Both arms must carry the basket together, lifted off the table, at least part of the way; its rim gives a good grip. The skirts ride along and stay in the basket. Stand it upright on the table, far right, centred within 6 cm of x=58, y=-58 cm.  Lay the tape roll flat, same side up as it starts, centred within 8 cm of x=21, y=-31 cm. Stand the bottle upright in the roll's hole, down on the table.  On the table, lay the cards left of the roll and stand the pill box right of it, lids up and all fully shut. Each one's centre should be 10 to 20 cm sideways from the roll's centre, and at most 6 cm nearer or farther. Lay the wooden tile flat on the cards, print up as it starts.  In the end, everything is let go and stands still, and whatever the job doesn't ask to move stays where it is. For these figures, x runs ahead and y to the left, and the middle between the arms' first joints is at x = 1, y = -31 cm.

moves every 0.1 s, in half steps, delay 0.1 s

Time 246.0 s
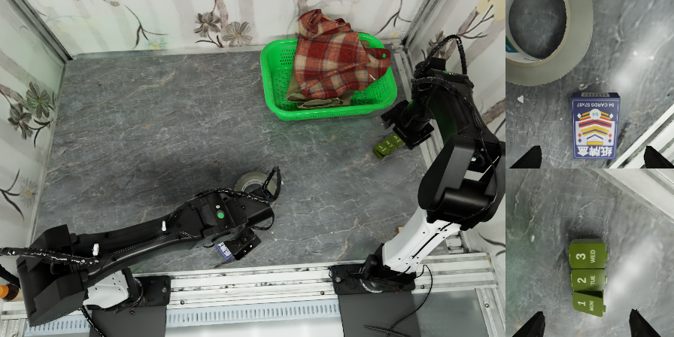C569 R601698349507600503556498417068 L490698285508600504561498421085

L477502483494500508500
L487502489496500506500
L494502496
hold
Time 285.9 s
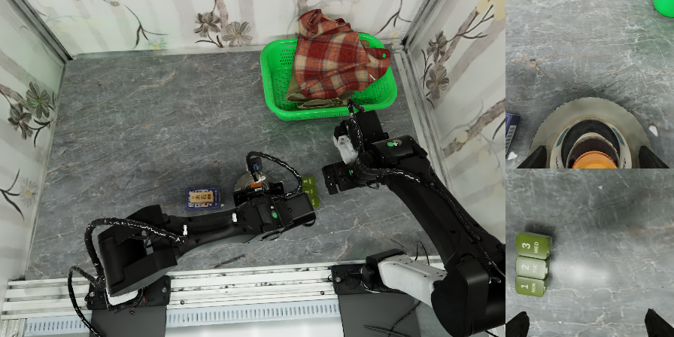C569 R559691317497599515596499528094 L500699315489575565598499518078

L498504498
L498504498
hold
hold
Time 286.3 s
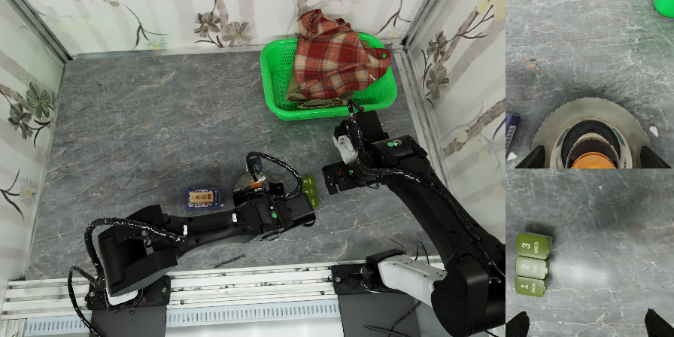C569 R559691317497599515596499528094 L500700315489575565598499518080

hold
L503478482
L506456464
L510432452
L516408451
L514392457500498492516
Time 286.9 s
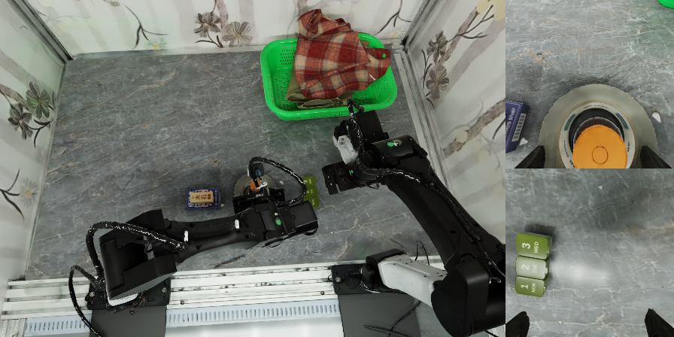C569 R559691317497599515596499528094 L501698310487575565599503516080

L506386460500496492516
L500388462500496496509
L496392462
L491418472
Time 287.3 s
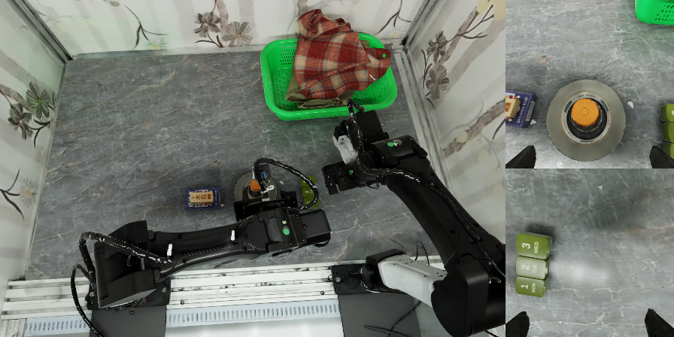C569 R559691317497599515596499528094 L505684304490575565599500516095

L487444483
L484464491
L490470496
L496468498
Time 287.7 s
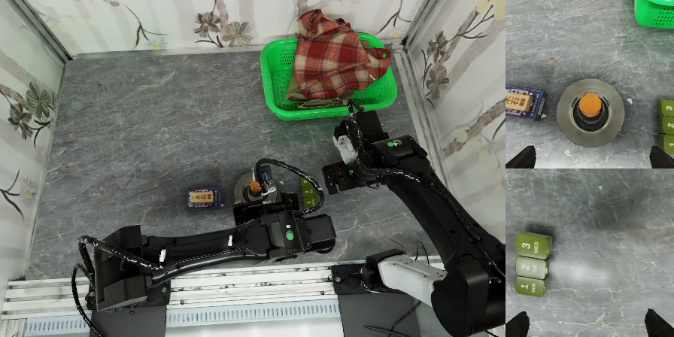C569 R559691317497599515596499528094 L504679302487575565599502517095

L498470498500498494500
L500472498500500494500
L502478498500500494500
L502488498
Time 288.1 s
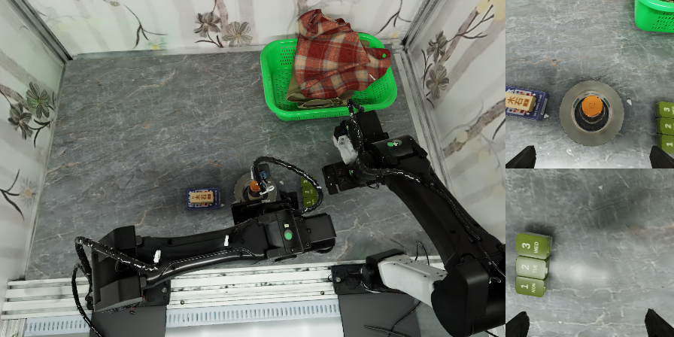C569 R559691317497599515596499528094 L503676301488575565598500518095

hold
L502504498
L502506498
L502506498
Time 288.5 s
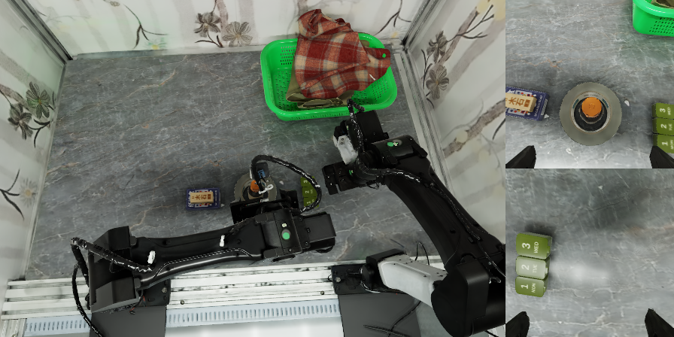C569 R559691317497599515596499528094 L503675301489575565598499518095

L502506498
L502506498
L502506498
L502506500
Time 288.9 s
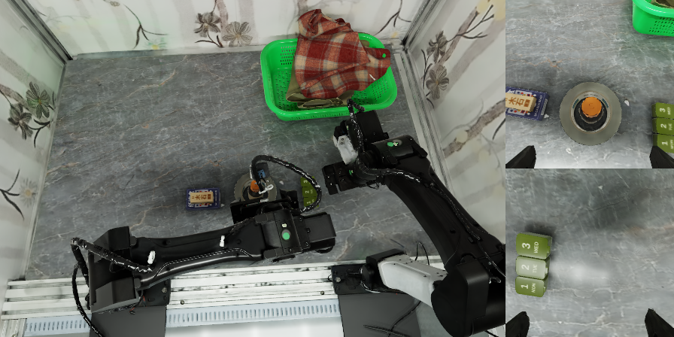C569 R559691317497599515596499528094 L503675301489575565598499518095

L502506500
L502506500
L502504500
L500504500
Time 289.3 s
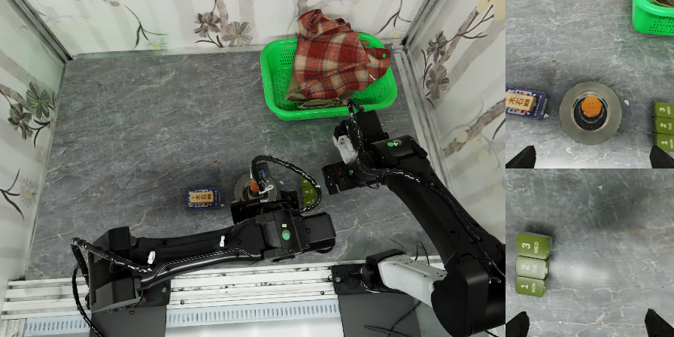C569 R559691317497599515596499528094 L503675301489575565598499518095

L500504500
L500504500
hold
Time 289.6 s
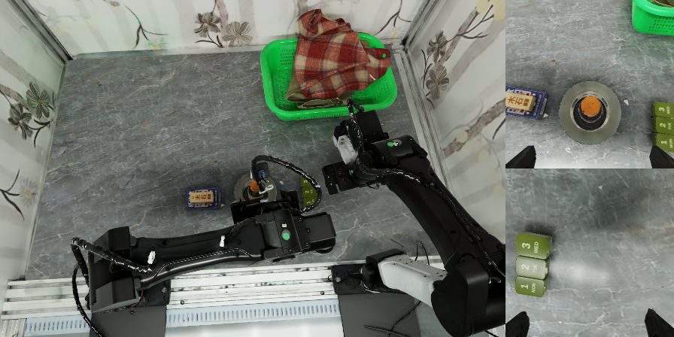C569 R559691317497599515596499528094 L503675301489575565598499518095

hold
hold
hold
hold
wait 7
done
